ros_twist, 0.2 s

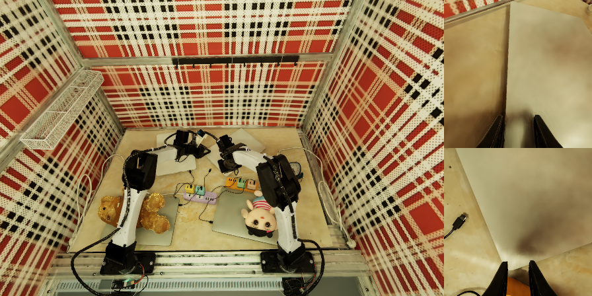R 415 -88 52, 33 9 -94, 33 -95 2, 25. L 560 28 24, 40 -73 -56, -77 -60 21, 33. Camera -130 -71 870, 64 1 -77, -1 -100 -2

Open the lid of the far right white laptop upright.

right_twist: {linear: {x: -0.007, y: -0.033, z: -0.005}, angular: {x: -0.09, y: -0.05, z: 0.21}}
right_gripper: {position: 0.026}
left_twist: {linear: {x: 0.000, y: 0.000, z: 0.000}, angular: {x: -0.01, y: 0.01, z: 0.01}}
left_gripper: {position: 0.033}
